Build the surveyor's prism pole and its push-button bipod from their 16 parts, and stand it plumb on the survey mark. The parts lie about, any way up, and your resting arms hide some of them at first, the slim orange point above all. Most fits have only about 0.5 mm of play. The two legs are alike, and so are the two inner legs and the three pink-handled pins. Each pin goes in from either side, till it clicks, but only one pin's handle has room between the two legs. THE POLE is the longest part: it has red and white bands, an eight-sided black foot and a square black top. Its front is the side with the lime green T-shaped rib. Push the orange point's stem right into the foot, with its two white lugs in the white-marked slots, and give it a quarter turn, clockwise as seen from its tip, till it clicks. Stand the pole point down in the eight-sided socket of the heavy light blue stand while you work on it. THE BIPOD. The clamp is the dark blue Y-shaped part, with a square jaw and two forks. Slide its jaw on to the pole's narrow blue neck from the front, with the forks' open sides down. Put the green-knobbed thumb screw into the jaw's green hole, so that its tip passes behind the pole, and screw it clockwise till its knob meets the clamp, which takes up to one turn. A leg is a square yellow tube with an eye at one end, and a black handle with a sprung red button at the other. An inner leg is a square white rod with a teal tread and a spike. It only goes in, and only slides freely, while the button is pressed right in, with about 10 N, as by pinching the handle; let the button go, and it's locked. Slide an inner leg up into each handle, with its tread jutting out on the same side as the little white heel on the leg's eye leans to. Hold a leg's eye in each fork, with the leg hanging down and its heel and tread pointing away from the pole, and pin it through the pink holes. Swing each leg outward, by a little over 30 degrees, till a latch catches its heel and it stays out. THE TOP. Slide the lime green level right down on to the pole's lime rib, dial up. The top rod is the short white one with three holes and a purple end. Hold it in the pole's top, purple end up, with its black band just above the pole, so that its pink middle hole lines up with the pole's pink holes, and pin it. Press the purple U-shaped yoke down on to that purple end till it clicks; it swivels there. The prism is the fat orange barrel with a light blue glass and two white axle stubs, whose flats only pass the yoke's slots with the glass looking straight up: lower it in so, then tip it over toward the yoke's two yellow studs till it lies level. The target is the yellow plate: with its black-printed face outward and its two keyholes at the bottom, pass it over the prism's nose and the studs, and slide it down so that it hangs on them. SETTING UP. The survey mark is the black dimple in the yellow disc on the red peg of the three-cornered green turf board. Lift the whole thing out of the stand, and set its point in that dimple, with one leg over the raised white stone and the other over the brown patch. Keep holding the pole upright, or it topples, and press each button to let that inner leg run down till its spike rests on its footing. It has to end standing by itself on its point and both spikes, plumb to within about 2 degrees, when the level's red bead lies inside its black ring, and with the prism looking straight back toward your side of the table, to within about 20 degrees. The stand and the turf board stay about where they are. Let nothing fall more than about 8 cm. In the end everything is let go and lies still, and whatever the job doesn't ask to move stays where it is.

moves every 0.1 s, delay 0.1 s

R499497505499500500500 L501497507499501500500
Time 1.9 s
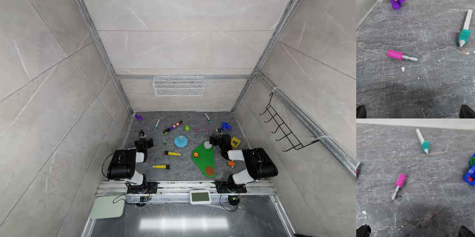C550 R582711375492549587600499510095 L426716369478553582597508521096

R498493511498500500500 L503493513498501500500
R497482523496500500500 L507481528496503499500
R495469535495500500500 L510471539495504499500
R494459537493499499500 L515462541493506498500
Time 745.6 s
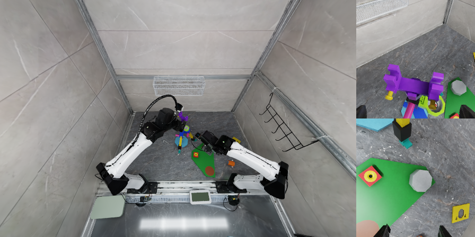C550 R555682337507588547563459566053 L504635362549549572581503442095

R541524482485493485500
R539523482485493486500
R540524481484493487500
R541524480482492488500
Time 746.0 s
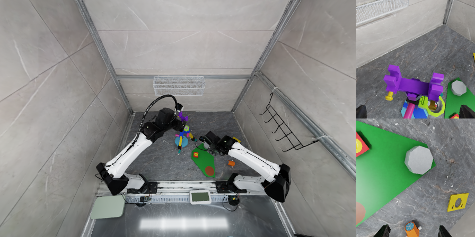C550 R566689335516591538556460573053 L504635362549549572581503442095

R539523480483492489500
R539524478481491490500
R538525477480490491500
R537523478480491492500
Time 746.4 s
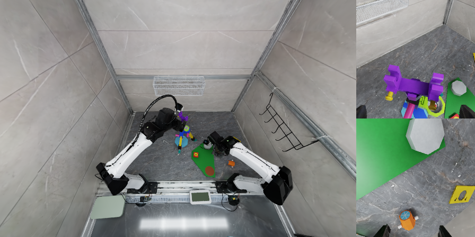C550 R577696332522594526550467580053 L504635362549549572581503442095

R537523478480490494500
R536524478479489495500
R534524478479489496500
R529522479481489498500
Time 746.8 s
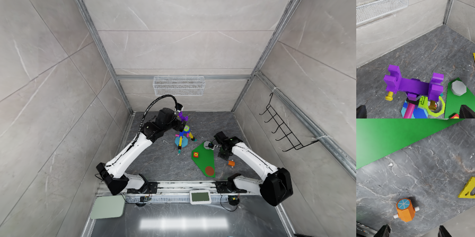C550 R589703328526596512545477587053 L504635362549549572581503442095

R524519481482490500500
R520516481484491500500
R516514483485492501500
R513512482486492501500
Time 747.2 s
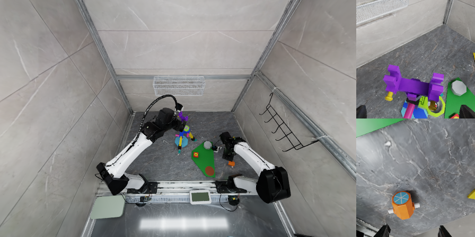C550 R596708327527596504539485591053 L504635362549549572581503442095

R511510483488494501500
R509508483489495501500
R507508482489496501500
R508508482488496501500
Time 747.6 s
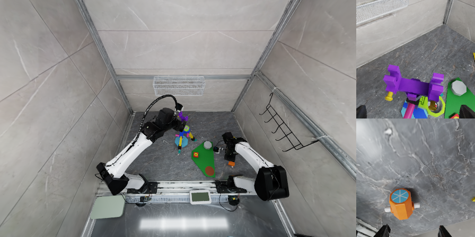C550 R599710327526597501536489593053 L504635362549549572581503442095

R508509481488497501500
R507508481489497501500
R504506482490498501500
R502504483491498501500
